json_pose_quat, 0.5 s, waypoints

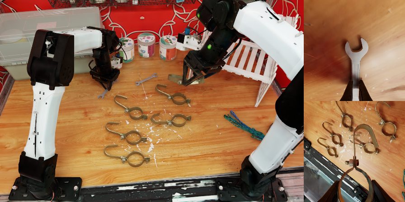R 241 -125 231, -4 38 -93, 55 -76 -34, 50. L 420 175 13, -1 1 -100, -43 -90 0, 10. Camera -254 -4 708, 65 -1 -76, 0 -100 1
{"right": {"position": [0.241, -0.125, 0.231], "rotation": [0.190, -0.938, -0.287, -0.036], "gripper": 0.050}, "left": {"position": [0.420, 0.175, 0.013], "rotation": [0.002, -0.975, 0.222, 0.005], "gripper": 0.010}}

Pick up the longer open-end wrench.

{"right": {"rotation": [0.190, -0.938, -0.286, -0.035], "gripper": 0.009}, "left": {"position": [0.376, 0.217, 0.026], "gripper": 0.000}}
